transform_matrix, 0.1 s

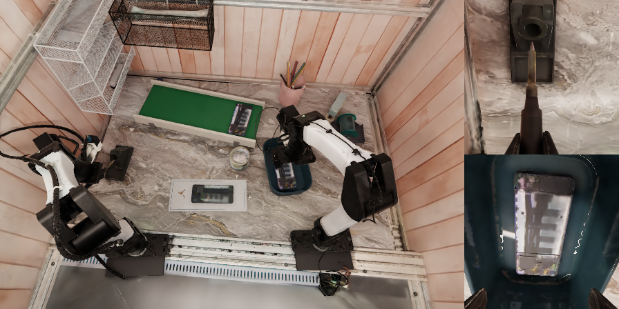R 247 -214 98, -2 -1 -100, 15 -99 0, 90. L 214 437 113, 25 -6 -97, -14 -99 3, 19. Camera -151 0 942, 46 -2 -89, -3 -100 0
right matrix: 0.988 0.153 -0.022 0.247 0.153 -0.988 -0.007 -0.214 -0.022 0.003 -1.000 0.098; gripper: 0.090
left matrix: 0.959 -0.139 0.246 0.214 -0.127 -0.990 -0.062 0.437 0.252 0.028 -0.967 0.113; gripper: 0.019

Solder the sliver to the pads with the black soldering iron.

right matrix: 0.988 0.153 -0.022 0.247 0.153 -0.988 -0.007 -0.214 -0.022 0.003 -1.000 0.099
left matrix: 0.964 -0.113 0.239 0.188 -0.101 -0.993 -0.061 0.423 0.244 0.035 -0.969 0.156; gripper: 0.000
